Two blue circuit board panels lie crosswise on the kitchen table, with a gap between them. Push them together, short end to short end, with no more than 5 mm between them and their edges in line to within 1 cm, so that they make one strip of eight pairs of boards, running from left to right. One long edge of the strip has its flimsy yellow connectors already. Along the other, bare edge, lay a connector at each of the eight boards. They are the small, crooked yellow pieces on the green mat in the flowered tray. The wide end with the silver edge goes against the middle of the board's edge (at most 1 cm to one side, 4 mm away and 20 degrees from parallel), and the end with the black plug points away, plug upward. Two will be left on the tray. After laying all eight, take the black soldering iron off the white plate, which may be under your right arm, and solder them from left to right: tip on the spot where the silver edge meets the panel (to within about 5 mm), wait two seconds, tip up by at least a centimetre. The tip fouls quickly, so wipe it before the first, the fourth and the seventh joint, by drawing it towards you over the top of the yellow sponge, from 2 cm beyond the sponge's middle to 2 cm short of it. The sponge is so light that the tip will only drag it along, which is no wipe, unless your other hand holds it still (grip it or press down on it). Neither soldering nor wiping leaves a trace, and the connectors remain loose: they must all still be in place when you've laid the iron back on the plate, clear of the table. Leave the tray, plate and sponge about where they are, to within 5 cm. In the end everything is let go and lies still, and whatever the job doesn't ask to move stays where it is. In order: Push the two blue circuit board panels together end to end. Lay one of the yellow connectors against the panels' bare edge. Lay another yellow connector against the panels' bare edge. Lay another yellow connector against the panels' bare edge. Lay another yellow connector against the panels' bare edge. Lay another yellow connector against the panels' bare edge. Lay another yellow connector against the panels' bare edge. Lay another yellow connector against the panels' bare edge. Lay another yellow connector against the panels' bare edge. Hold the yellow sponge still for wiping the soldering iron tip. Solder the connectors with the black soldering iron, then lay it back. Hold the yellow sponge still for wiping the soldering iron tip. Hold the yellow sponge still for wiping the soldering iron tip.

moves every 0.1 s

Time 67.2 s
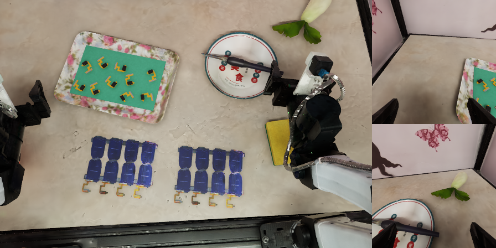C575 R565656328505522597600507494093 L404664317483534593598500518093

R493502487492499501485 L510502492493501500485
R485504475484499502485 L519503485485502499485
R479504464478499503492 L527503479479503499492
R480511459473500503500 L528504477476503499500
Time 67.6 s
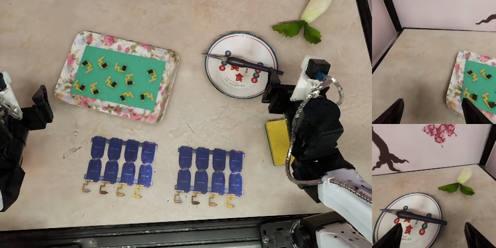C575 R559653321499530595600509498078 L411662313488543590599501513079

R484522457468501502500 L526512474472502498500
R486527455465502501500 L524520469469501498500
R486526452464502500500 L524521466468502498500
R487522451465502500500 L525517465468502499500
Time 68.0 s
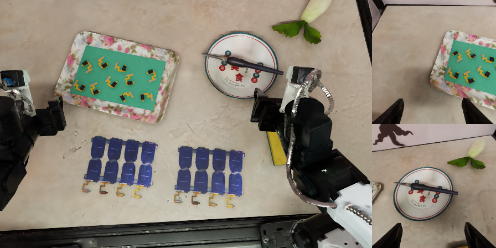C575 R551656309495556582599511499078 L421665307494564576600501507079

R488518450467503500500 L525514465469502499500
R489515449468503501500 L525511464470502499500
R488512449469503501500 L524511463471502498500
R487510449470502501500 L523513462470503498500
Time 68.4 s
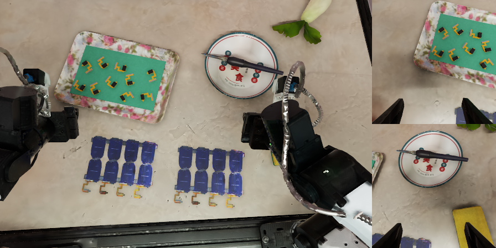C575 R545658297493575565599511498078 L429665301499579561600500503079

R485510449469501502500 L525514462469504498500
R485510448469501502500 L526513462469504497500
R484508449470501503500 L528510462470505496500
R482507448470500503500 L528508462471505496500
